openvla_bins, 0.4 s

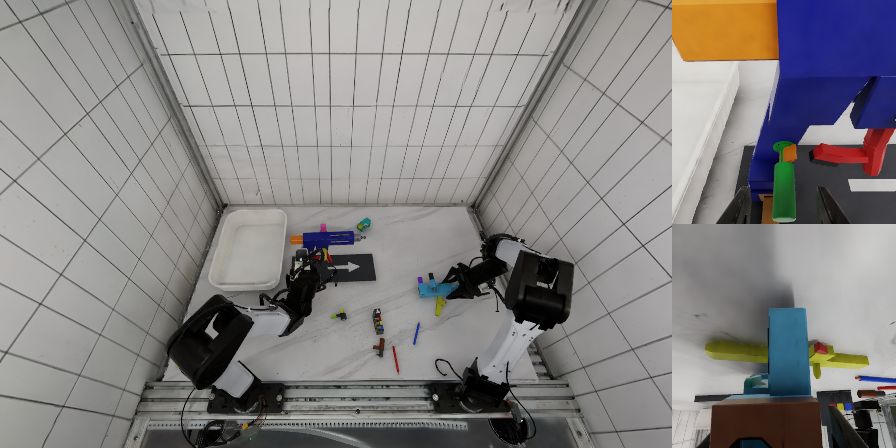R 376 221 915, -59 55 58, 1 73 -68, 50. L -103 139 902, -5 -49 87, 100 -3 4, 35. Camera 893, 0 -65 -76

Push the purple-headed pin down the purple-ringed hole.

129 127 128 128 128 128 28 128 128 128 128 128 128 97
